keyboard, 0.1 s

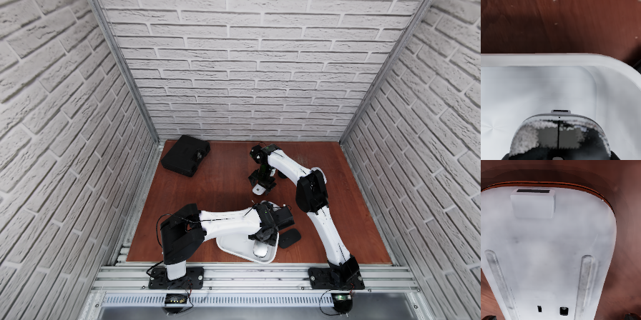R 118 850 501, -9 98 -16, 79 -3 -62, 79. L 109 804 250, 11 99 13, 96 -7 -29, 56. Camera 882, 2 78 63, 100 -2 0

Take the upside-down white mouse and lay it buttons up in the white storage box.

R> f2 L> f5 x15
